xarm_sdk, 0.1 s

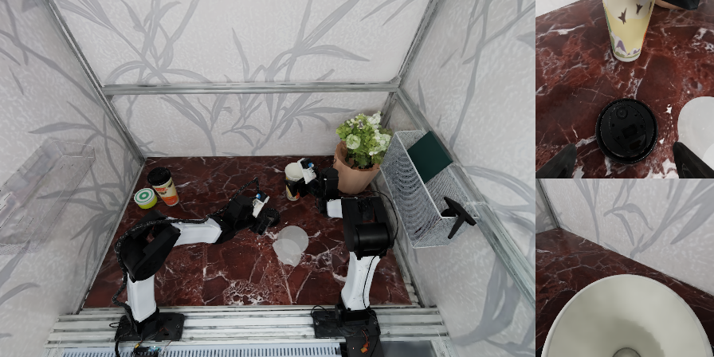R 507 -183 136, 76 59 -27, 61 -79 0, 94. L 370 -46 70, 58 -55 -60, -69 -73 0, 86. Camera -124 -66 894, 63 0 -77, -2 -100 -1
right.set_servo_cartesian([506.8, -182.5, 136.2, -179.1, -74.5, 36.7])
right.set_gripper_position(846)
left.set_servo_cartesian([370.2, -46.3, 70.2, 179.7, -53.1, -43.2])
left.set_gripper_position(777)

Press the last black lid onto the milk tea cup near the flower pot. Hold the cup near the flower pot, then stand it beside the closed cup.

right.set_servo_cartesian([506.8, -182.5, 136.3, -179.2, -74.5, 36.9])
right.set_gripper_position(850)
left.set_servo_cartesian([384.7, -63.5, 57.0, 179.8, -53.6, -43.0])
left.set_gripper_position(768)
